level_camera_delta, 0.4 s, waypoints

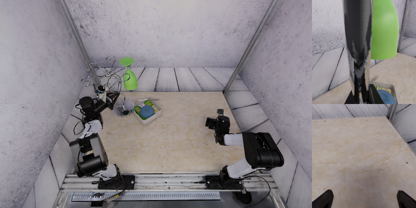R 429 795 529, 22 48 85, 97 -6 -22, 86. L -236 561 559, 63 -4 78, 78 2 -63, 10. Camera 882, 0 76 65, 100 0 0

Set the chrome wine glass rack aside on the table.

R500500500 L447549562489501495490
